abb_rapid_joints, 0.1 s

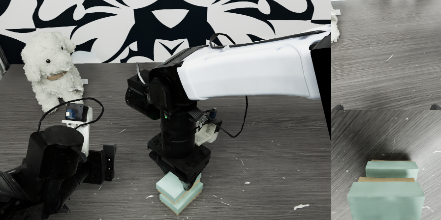R joints 51 112 85 -63 0 93, 234 -23 67, 1 0 -100, -66 -75 -1, 50. L joints -42 74 16 30 -32 -15, 292 154 91, 90 -12 -42, -14 -99 -1, 76. Camera -138 -25 570, 75 5 -66, 3 -100 -4
T_ROB_R: MoveAbsJ [51.0,111.6,85.1,-63.2,0.3,92.7], vmax, fine, tool0;
T_ROB_R: g_MoveTo 50.1;
T_ROB_L: MoveAbsJ [-42.1,73.5,16.2,30.1,-31.6,-15.2], vmax, fine, tool0;
T_ROB_L: g_MoveTo 76.1;

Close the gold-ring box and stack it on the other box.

T_ROB_R: MoveAbsJ [50.5,112.6,84.4,-63.3,0.4,92.3], vmax, fine, tool0;
T_ROB_R: g_MoveTo 47.6;
T_ROB_L: g_MoveTo 76.4;
